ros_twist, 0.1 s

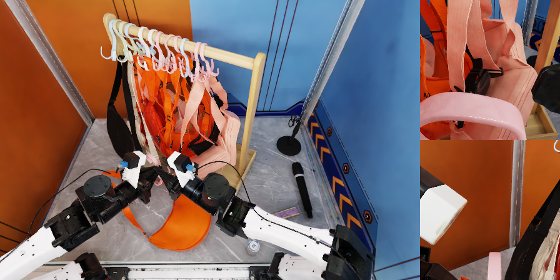R 225 52 359, 56 82 16, 82 -57 2, 30. L 240 77 309, 77 -61 -19, -62 -79 4, 6. Camera -108 -91 873, 63 1 -77, 0 -100 -2

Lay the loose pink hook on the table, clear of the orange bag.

right_twist: {linear: {x: -0.006, y: 0.003, z: 0.000}, angular: {x: -0.02, y: -0.03, z: 0.03}}
right_gripper: {position: 0.030}
left_twist: {linear: {x: 0.002, y: 0.003, z: 0.000}, angular: {x: 0.00, y: 0.00, z: 0.00}}
left_gripper: {position: 0.000}
